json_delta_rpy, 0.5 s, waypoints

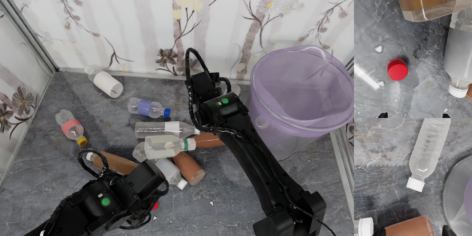R 520 -94 132, 52 -19 -83, -3 -98 21, 51. L 250 80 103, 22 -20 -96, 82 -49 29, 45. Camera 149 -9 751, 49 5 -87, 9 -100 -1

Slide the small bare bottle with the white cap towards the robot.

{"right": {"position": {"x": 32.6, "y": -15.5, "z": -72.0}, "rotation": {"roll": -0.4, "pitch": 1.6, "yaw": -0.5}, "grip": 0.51}, "left": {"position": {"x": 0.1, "y": 0.0, "z": 0.1}}}
